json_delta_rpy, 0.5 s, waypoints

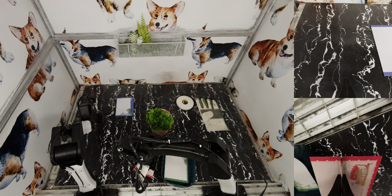R 116 68 107, 0 -1 -100, 36 93 -1, 2. L 450 368 62, 75 0 -66, 1 -100 1, 0. Camera -121 66 894, 64 -1 -77, -2 -100 -1

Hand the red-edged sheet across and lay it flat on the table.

{"right": {"position": {"x": 2.4, "y": -27.7, "z": 6.1}, "rotation": {"roll": 0.1, "pitch": -0.6, "yaw": -54.2}, "grip": 0.00}, "left": {"position": {"x": -5.8, "y": -5.1, "z": 2.4}, "rotation": {"roll": 0.0, "pitch": 0.0, "yaw": -0.7}, "grip": 0.43}}
